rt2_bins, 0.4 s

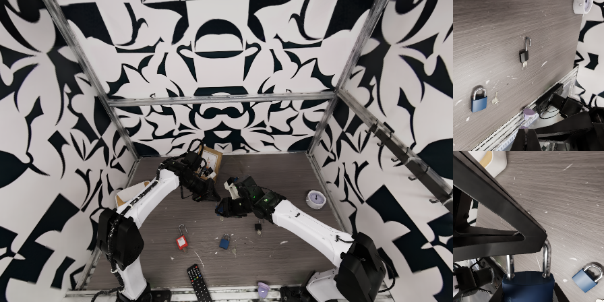R 262 9 203, 18 71 -68, 24 -71 -67, 37. L 312 25 210, -14 -70 -70, -5 -70 71, 5. Camera -62 -17 877, 70 0 -72, -2 -100 -2

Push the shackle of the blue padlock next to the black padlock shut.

0 123 127 126 127 128 128 255 134 129 129 129 128 129 255
